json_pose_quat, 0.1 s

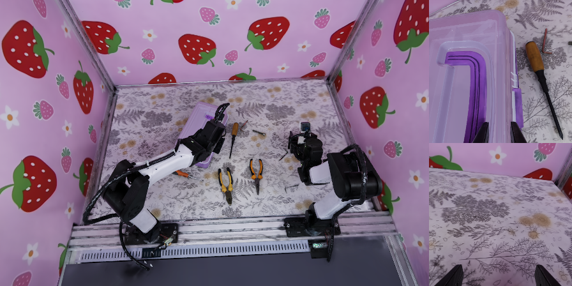R 371 -316 78, 95 -9 -30, -5 -99 13, 64. L 347 52 132, 71 -18 -68, -40 -90 -17, 19. Camera -166 48 971, 50 0 -87, -4 -100 -3
{"right": {"position": [0.371, -0.316, 0.078], "rotation": [0.066, 0.807, 0.017, 0.587], "gripper": 0.064}, "left": {"position": [0.347, 0.052, 0.132], "rotation": [0.003, 0.889, -0.226, 0.399], "gripper": 0.019}}

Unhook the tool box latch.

{"right": {"position": [0.385, -0.272, 0.082], "rotation": [0.011, 0.817, 0.119, 0.563]}, "left": {"position": [0.385, 0.049, 0.136], "rotation": [-0.004, 0.892, -0.204, 0.405], "gripper": 0.008}}
